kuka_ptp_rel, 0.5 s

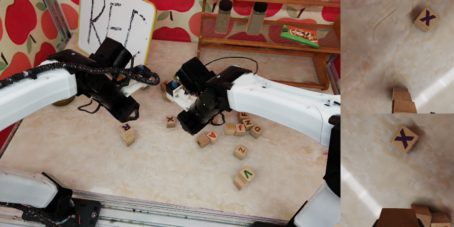R joints 47 99 74 -47 -2 -3, 257 -15 106, 19 26 -95, 77 -64 -2, 30. L joints -26 77 61 -53 5 12, 261 159 140, 28 -22 -93, -63 -77 0, 45. Camera -118 -8 695, 57 7 -82, 12 -99 0

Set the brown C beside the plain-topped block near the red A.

R: PTP_REL {A1 7.74, A2 -6.27, A3 -7.94, A4 1.82, A5 3.27, A6 10.03}
R: GRIP(17.9)
L: PTP_REL {A1 -1.43, A2 11.66, A3 9.25, A4 2.73, A5 -2.18, A6 -5.97}
L: GRIP(45.8)
